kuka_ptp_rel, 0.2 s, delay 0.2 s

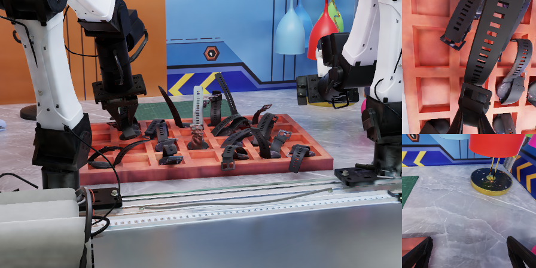R joints 4 89 19 46 11 3, 374 -317 82, 91 -15 -40, -14 -99 4, 96. L joints -31 75 45 -42 -1 -30, 234 170 82, 29 -14 -95, -2 -99 14, 19. Camera -1071 299 471, 93 -21 -30, -22 -98 0

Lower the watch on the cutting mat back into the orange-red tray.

L: PTP_REL {A1 -0.15, A2 0.20, A3 -0.31, A4 0.45, A5 -0.05, A6 -0.23}
L: GRIP(14.2)
